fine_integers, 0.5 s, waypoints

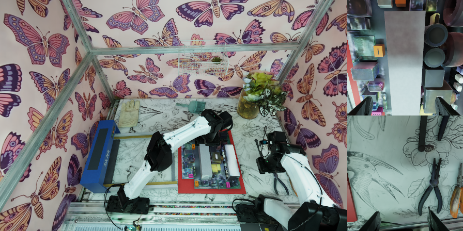R 176 -349 98, 11 -15 -98, 8 -98 16, 58. L 284 -62 125, 15 1 -99, 6 -100 -1, 74. Camera -154 45 885, 63 7 -77, 7 -100 -4
17578,-34927,9752,29777,1346,1563,5822,28426,-6205,12523,-31213,-863,-2283,7410

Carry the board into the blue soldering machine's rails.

17090,-27944,12752,30190,1111,6058,6911,28495,-6187,12452,-31252,-831,-2161,7392
